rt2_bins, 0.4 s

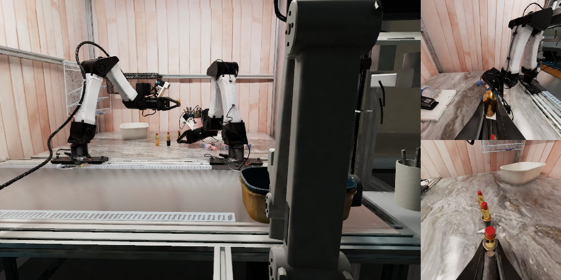R 303 -46 33, 27 90 -34, 95 -31 -6, 19. L 315 -35 211, -13 -99 -3, -99 13 1, 18. Camera -974 -237 278, 98 3 -19, 3 -100 0

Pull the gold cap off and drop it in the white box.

0 128 128 119 126 127 107 255 128 128 128 128 128 128 255
